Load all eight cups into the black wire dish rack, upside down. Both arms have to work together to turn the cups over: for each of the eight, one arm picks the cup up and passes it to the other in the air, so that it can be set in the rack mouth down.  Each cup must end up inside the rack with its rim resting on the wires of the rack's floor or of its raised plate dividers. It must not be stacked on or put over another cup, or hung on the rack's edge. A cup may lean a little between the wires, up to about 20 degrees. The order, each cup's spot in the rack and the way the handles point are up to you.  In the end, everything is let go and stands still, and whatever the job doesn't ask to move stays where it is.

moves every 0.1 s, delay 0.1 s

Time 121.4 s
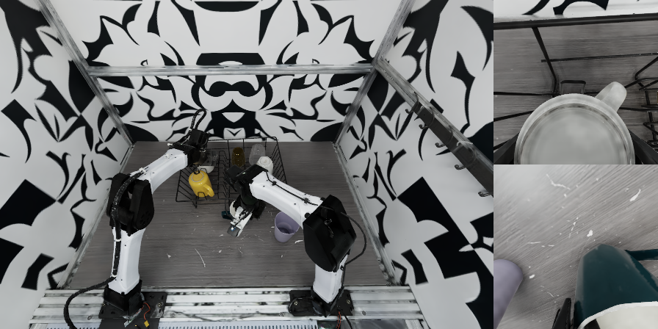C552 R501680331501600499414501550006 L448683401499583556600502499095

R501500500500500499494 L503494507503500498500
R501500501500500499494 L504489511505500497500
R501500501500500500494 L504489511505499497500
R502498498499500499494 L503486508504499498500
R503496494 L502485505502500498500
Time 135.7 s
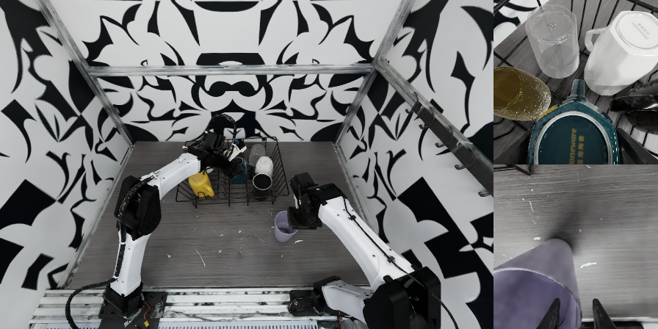C552 R544673320500599511600500500033 L490674388559572537556497417075

R499509506 L494503504504498501490
R500508505 L494503504503498502490
R500506505 L494504504503498502490
R500504504 L493504504502497503490
R499503504 L492504504502497503490
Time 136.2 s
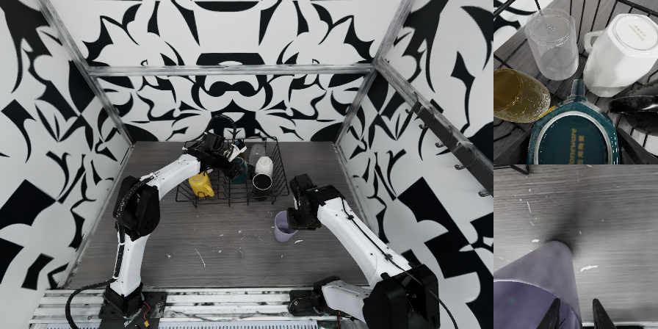C552 R544675320500599512600500499033 L491674388561570538555498417075

R499503503 L491504504502497504490
R500503503 L491504504502497504490
R500503502 L491504504501497504490
R500502501 L493504503501498503490
L494503502501498503490
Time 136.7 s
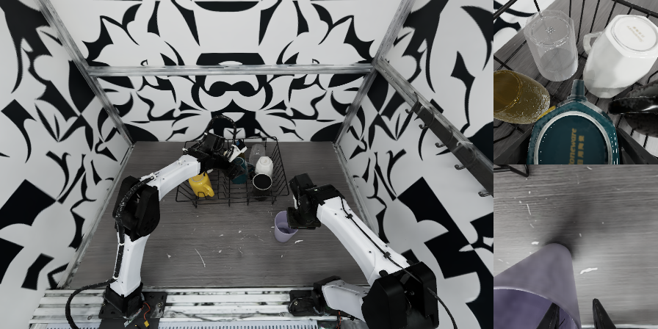C552 R544676321500599512600500500033 L491674388560570539555498417075

L494503502501499503490
L494503502
L494503502
L494503502
L494503502
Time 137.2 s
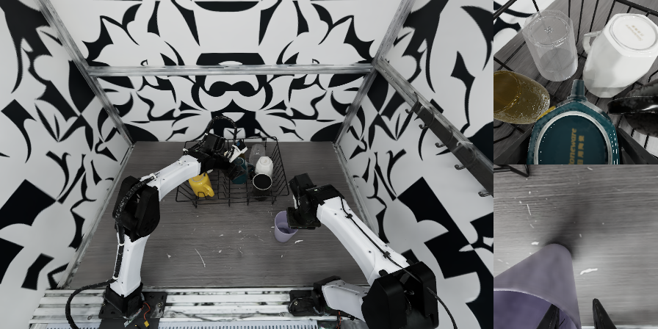C552 R544676321500599512600500500033 L491674388560570539555500416075

L495503502
L495503502
L495502502
L495502502
L495502502
L495502502
L495502502
L495502502
L496502502
L497502502
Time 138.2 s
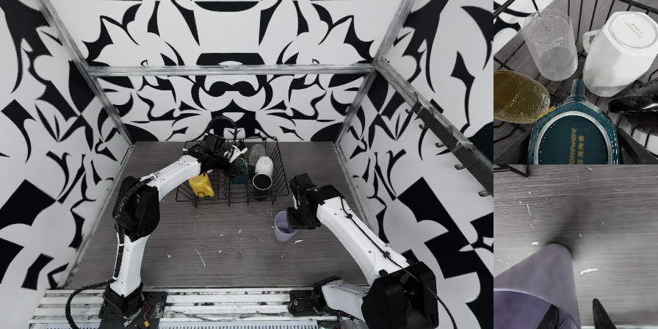C552 R544676321500599512600500500033 L491675387560570539555500416075

L497502502
L497502502
L497502502
L498501502
L498502502
L498501502
L498502502
L498501502
L498501502
L498501501
L498501501
L498501501
R500500500500500500466 L498501501499499500517
R500500500500500500466 L498501501499499500517
R500500500500500500487 L499501501499499500514
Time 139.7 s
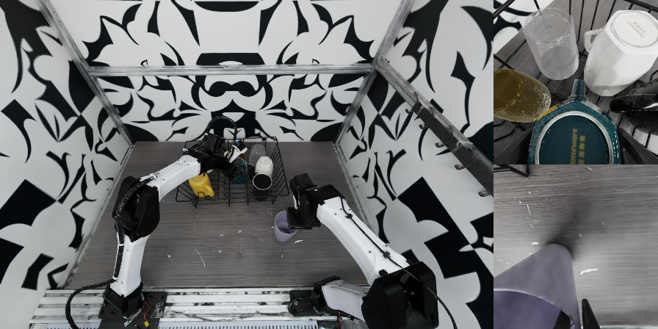C552 R544676321500599512600500500005 L489675389557571541557502418091

R499500500500500500495 L506500497
R499500500500500500495 L509498495499503497500
R500500500500500500495 L514498492499505496500
R500492498499499500495 L517494486497507496500
R500485495498497500495 L517490484496507496500
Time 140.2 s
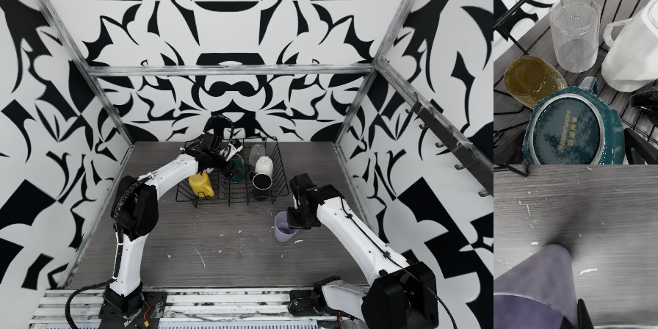C552 R544676321500599512600500500005 L485676391553572545561504421092

R495466500504493503495 L516477482493506494500
R489448506511489507495 L517465481492504492500
R478431515522483512495 L515455475487500485500
R469422521530478516495 L511451468481496479500
R459424525538473520495 L504452454471491472500
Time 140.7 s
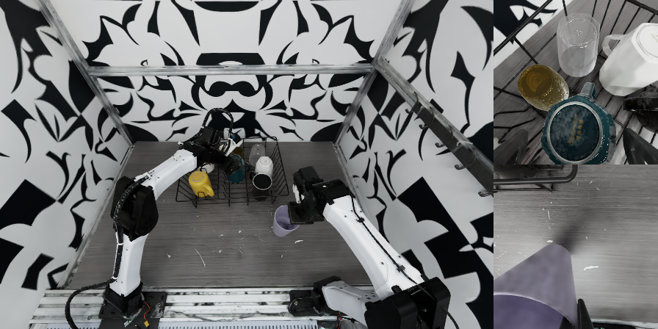C552 R540660324491596525599507512005 L485669390553574542566496425092

R450429529544469522495 L500445446466487466500
R442437530549464524495 L496443436458483462500
R438442530553462525495 L494445429452482460500
R436443529555461526495 L493448426446481458500
R434436528559460528495 L492450423442482458500
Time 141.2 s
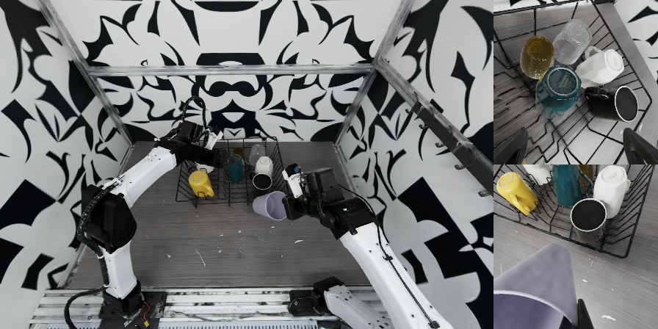C552 R524646331453569555584516552005 L475652376567567532574445461092

R436429526561461528495 L491449422441483459500
R440424522563462529495 L491447423441485460500
R445426517560464527495 L492448426443488463500
R450431513557466526495 L492451429445491465500
R456441509550470523495 L494457436452494469500
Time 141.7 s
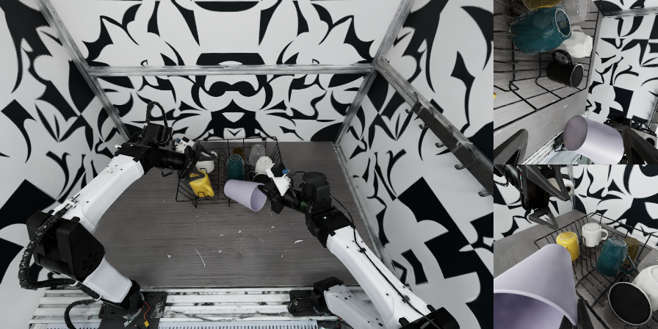C552 R505638342417522552554502584005 L464637357583552521546415527092

R461448505545473520495 L495463441457497472500
R471456501536480516495 L500469452468501477500
R479463496528485512495 L503474460477503481500
R488462492522490509495 L508481468485506485500
R493464492517494507495 L510484472489507488500
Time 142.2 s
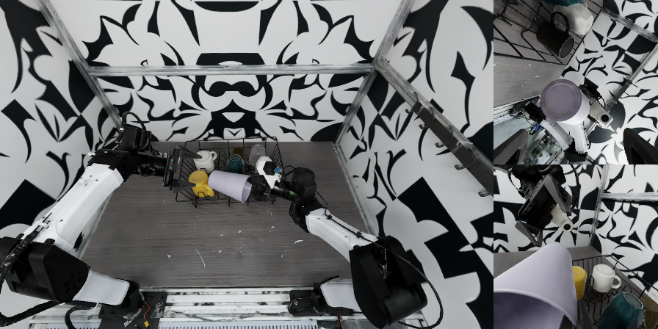C552 R495635347407497535535484592005 L459630347589542516526423558092

R495468493513496506495 L511485476493508489500
R496472495511497505495 L510486477494508490500
R496475496510498504495 L510486478495508491500
R496477496509498504495 L510486478496508491500
R497480497507499503495 L509487480497507492500
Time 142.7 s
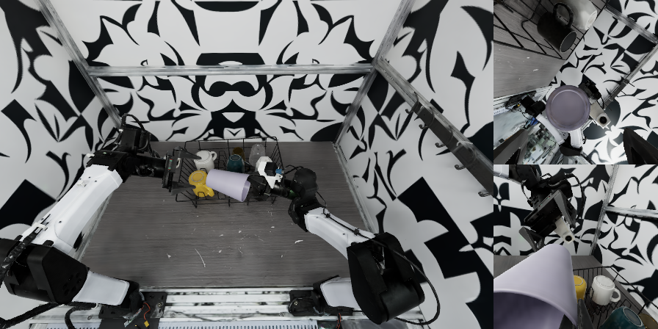C552 R494630345406491532533477592005 L460629345591539513524425561092

R499487499505500502495 L507488484498506493500
R500493500 L506491489498505494500
R500497500 L505495493499504496500
L504498497499502497500
L502500499
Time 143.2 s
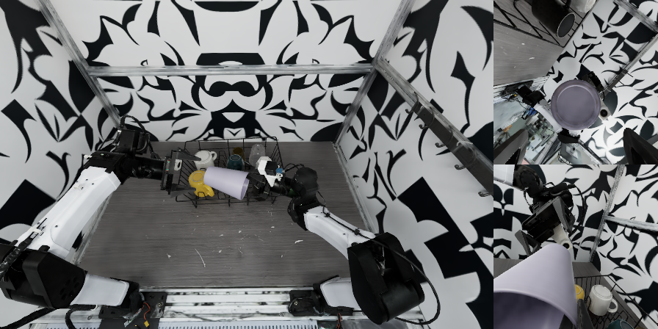C552 R493628345405489530532474591005 L461626341594534508522425562092

hold
L500499502
L500499502
L500499502
hold
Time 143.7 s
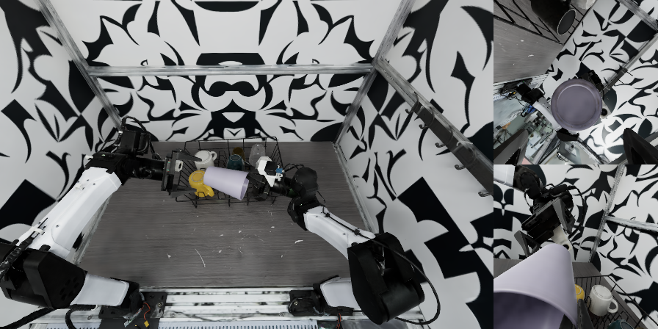C552 R493628345405489531532474591005 L461626341594533508521425562092

hold
hold
hold
hold
hold
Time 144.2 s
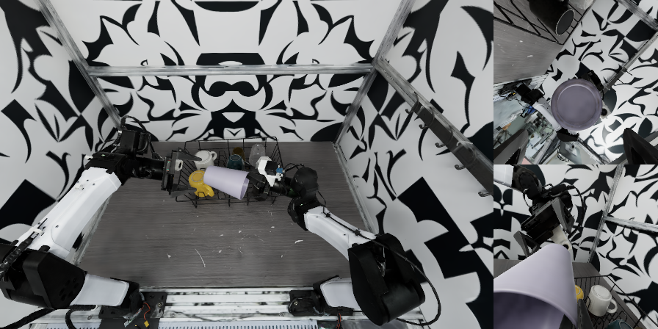C552 R494627345406489531533474591005 L461626341594533508521424562092

hold
hold
hold
L506502500
L513503500
L517504500501499500500
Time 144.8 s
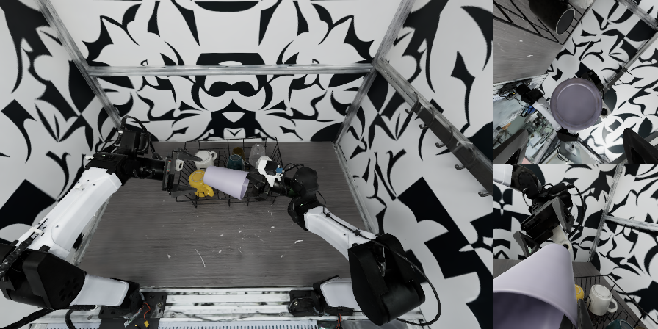C552 R494627345406489531533475591005 L463626340594533507522425562092

L518503503
L517503507502497500500
L517502509502497500500
L511501509502497500500
L509502509502497500500
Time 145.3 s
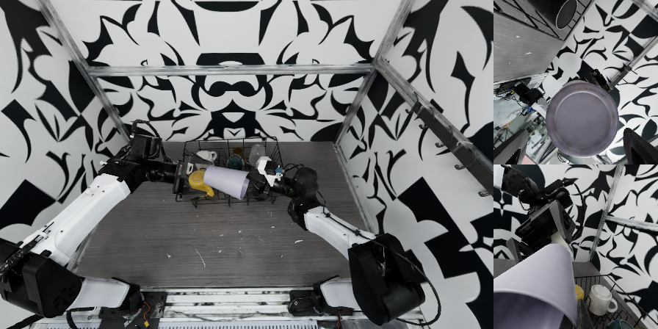C552 R494627345406489531533475591005 L471628339594533506522425562092

L508503509502497500500
L510504508501497500500
L507503507
L506502508
L506503508
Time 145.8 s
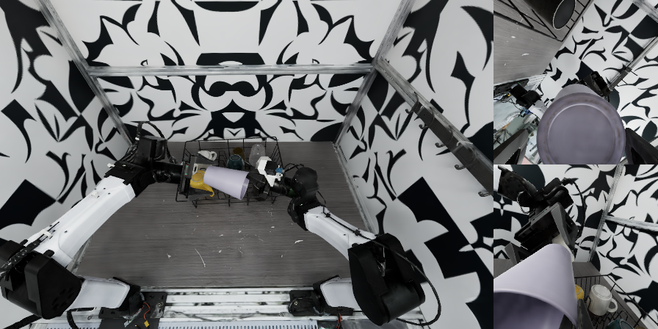C552 R494627345406489531533475591005 L474629340594532508521424562092

L508504507
L509505507
L506505508
L503505508
L501506508
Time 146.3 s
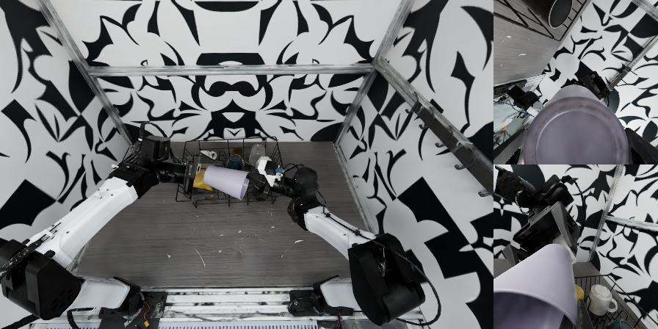C552 R494627345406489531533475591005 L476629340595532508520424561092

L501506507
L501506507
L501506507
L501506506
L501505505
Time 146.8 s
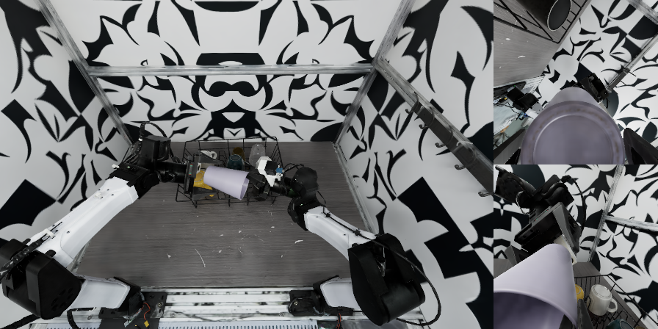C552 R494627345406489531533475591005 L477629341594532509520424561092

L500503502
L500501501
hold
hold
L500500500500500500460
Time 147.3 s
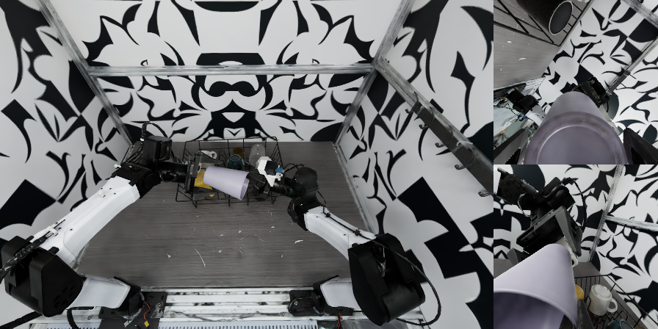C552 R494627345406489531533475591005 L477630342594533510520424562092

L500500500500500500460
L500500500500500500473
L500500500501500500478
L500500500500500500478
L500500500500500500478
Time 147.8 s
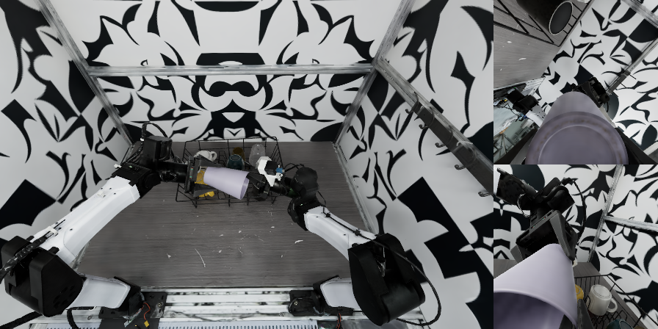C552 R494627345406489531533475591005 L477630342594533510520424562069

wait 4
R500501499499499500529
R500500499500499500529
R500500499500499500521
hold
hold
hold
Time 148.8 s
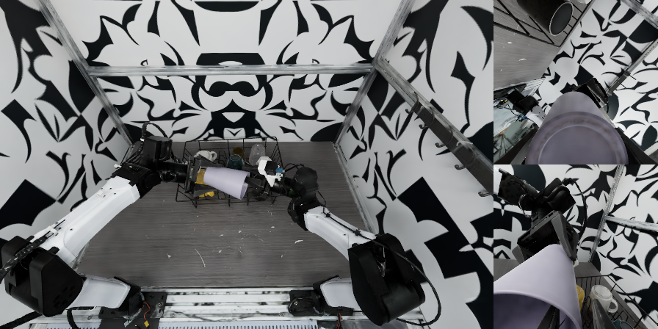C552 R493627345405489531532474591033 L477631342594533510520424562069

R504500498 L495501499501502500490
R508500496500499500500 L490502498501503501490
R516500492 L487506501504505506490
R523502488499498500500 L484508504508507509490
R533507487 L490508509517512516490
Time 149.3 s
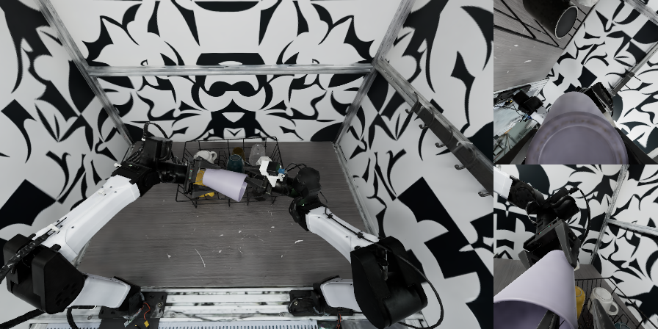C552 R498625342405488528531472591033 L474633344592538507527422557069

R538510486 L495513509523515522490
R534513489497500500500 L501516512529520529490
R528517492496501500500 L503518514534523534490
R516515495496500500500 L506517516538527539490
R508513497496500500500 L505519519541528542490
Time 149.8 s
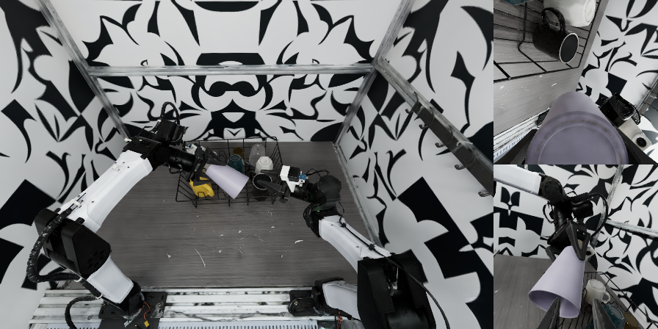C552 R509627340406487530533472590033 L478636352579561507559422519069

R503509497496499500500 L504519521542528543490
R502510499495500500500 L502519524542528543490
R503511500495501500500 L502517524541526541490
R503511501495501500500 L502514526540524539490
R503509501496501500500 L501511523535521534490
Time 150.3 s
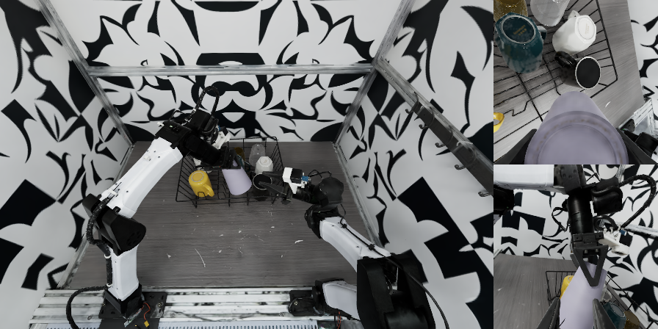C552 R509628339405488529532473591033 L486642361549584523583462460069

R502505501 L502506522531518530490
R501503501 L500503518523512522490
R500502501 L499500515517508515490
L497496512511504509490
L496495510508502505490
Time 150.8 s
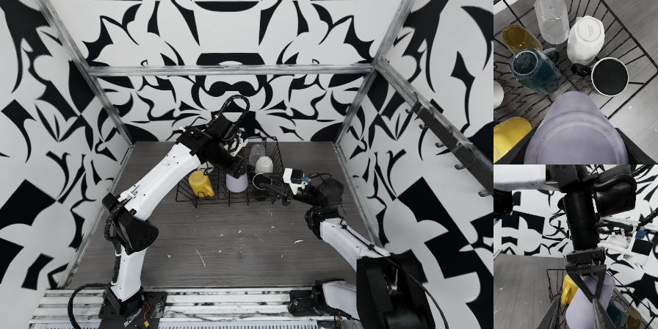C552 R510629339405488530532474591033 L489646364533587536579495439069

L497495508505501503490
L498495506504500502490
L498495505503500501490
L498495505503500501490
L499495504
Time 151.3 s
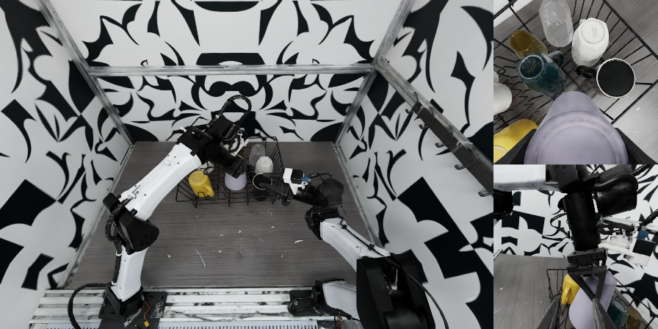C552 R510629339405488530532474591033 L489646365532587538578499438069

L499496503
L499499501
L498501500
L499502499
L499502499
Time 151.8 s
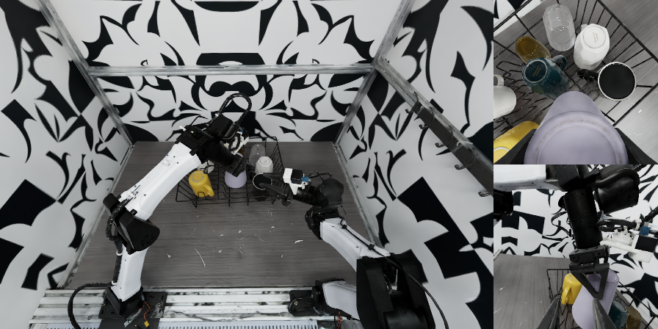C552 R510629339405488530532475591033 L489645366531586540578500438069

L499502499
L499502499
L499502499
L499502499
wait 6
L501508499500499499490
L501519499500499498490
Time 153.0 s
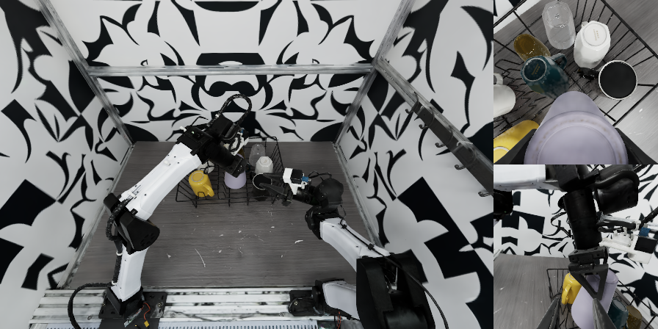C552 R510629339405488530532475591033 L488647366531587539578500438069

L501525499
L504516501504499495490
L508505505507499492490
L506506504506499493490
L506503504504499494490
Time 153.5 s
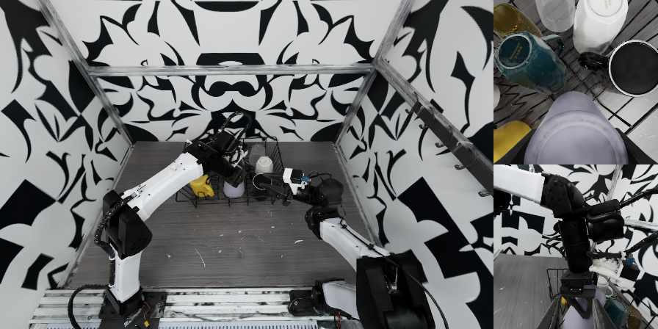C552 R510629339405488530532475591033 L487662364529588537579500438069

L506505504504500495490
L505502503504500496490
L504503503504500496490
L503496503504499496490
L502494502504499497490
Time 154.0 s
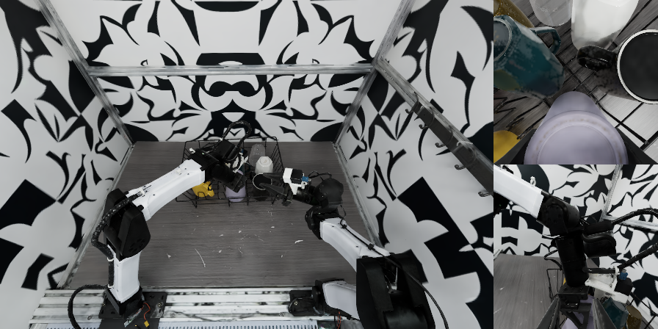C552 R510629339405488530532475591033 L488670364531588536579498438069

L501493502504499497490
L501494502504499497490
L500495502503499498490
L500497501503499498490
L499499501
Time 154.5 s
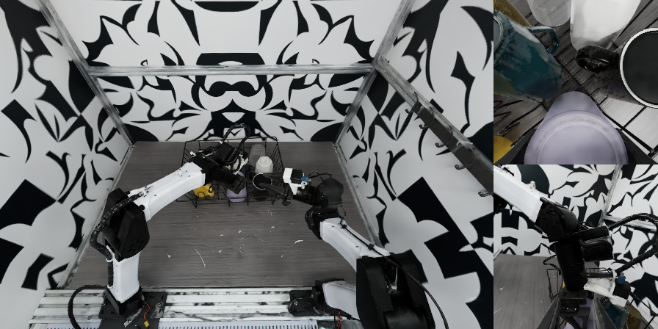C552 R510629339405488530532475591033 L489671365532587538579498438069

L499500500
hold
hold
hold
hold
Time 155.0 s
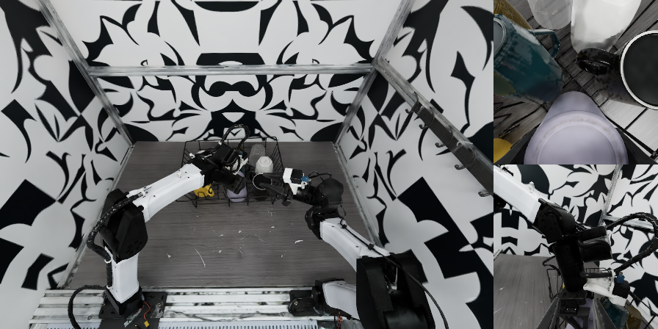C552 R510629339405488530532475591033 L489671365533586540579498438069

hold
L499500499499500500516
L499500499499500501516
L499500499499500501513
hold
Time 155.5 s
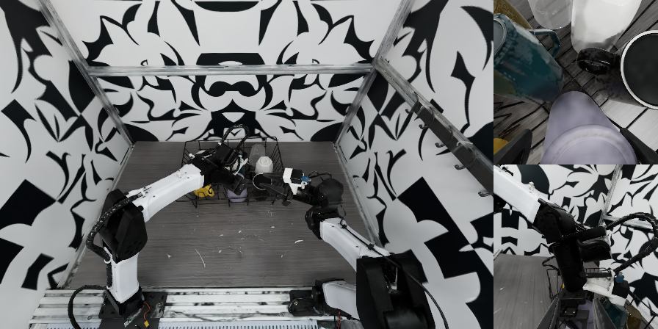C552 R510629339405488530532475591033 L489671365533586540579498439084

hold
hold
L499494499499500501500
L498489497498500501500
L498476498
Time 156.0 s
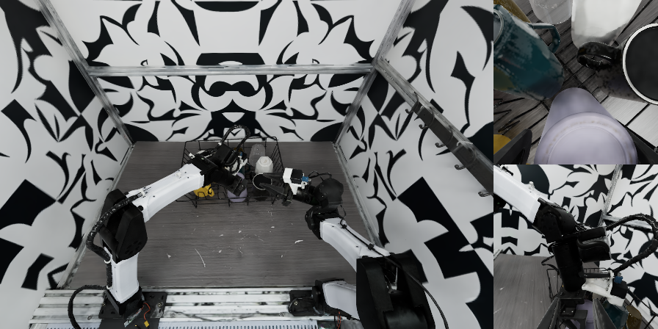C552 R510629339405488530532475591033 L488671364531587538579498439084

L499466499500500500500
L489455497503500497500
L479451494505500496500
L459452484506500494500
L444451481509499493500
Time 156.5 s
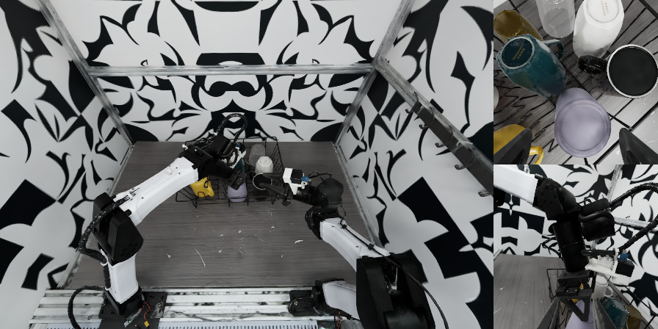C552 R510629339405488530532475591033 L484656363533584542580498440084

L432460475510499493500
L433465475511501492500
L439473477511502493500
L445476480512502494500
L461481486510502495500
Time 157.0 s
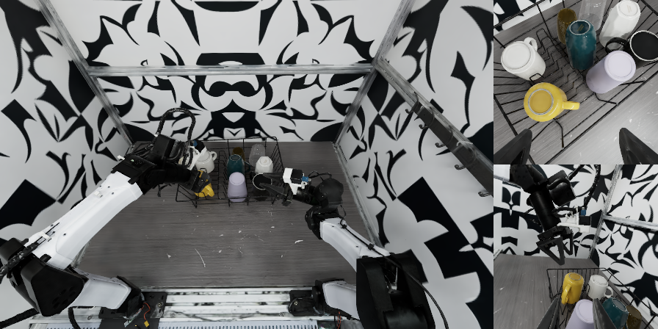C552 R510629339405488530532475591033 L452643352535577553584499446084

L474486490508502496500
L491491497506503497500
L500497500504504498500
L504499502503504498500
L504498502503504498500
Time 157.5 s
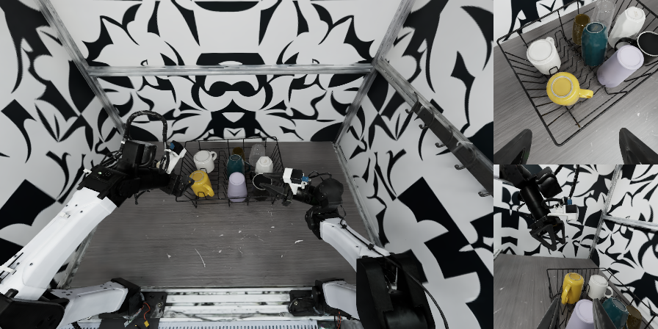C552 R510629339405488530532475591033 L445640349536574558585500447084

L504497502502504498500
L504497502503503498500
L503497502502503499500
L502498501
L501497501
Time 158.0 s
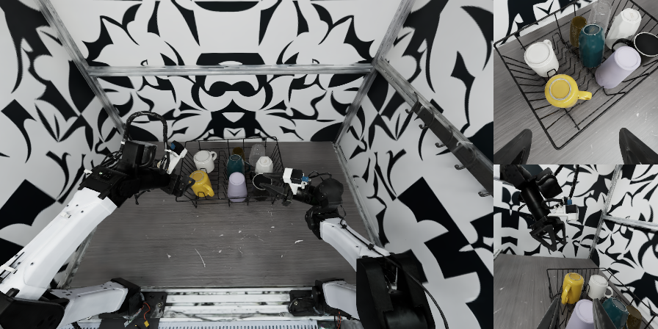C552 R510629339405488530532475591033 L445639350538572558583500445084

L501498501
hold
hold
hold
hold
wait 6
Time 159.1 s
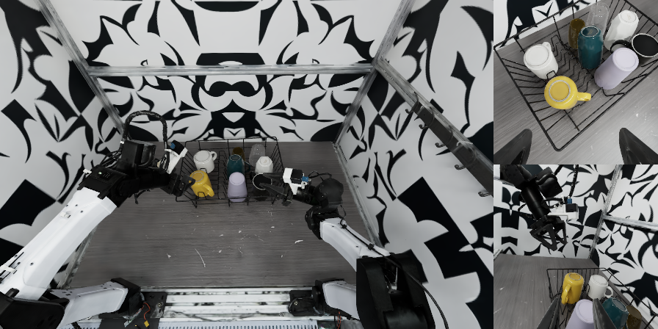C552 R510629339405488530532475591033 L446639350539572558583500444084

hold
hold
hold
hold
hold
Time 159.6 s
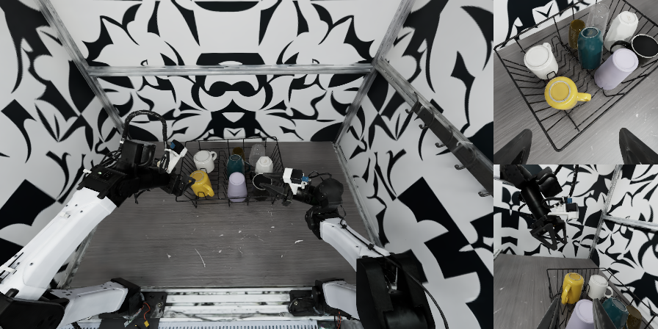C552 R510629339405488530532475591033 L446639350539572558583500444084

done
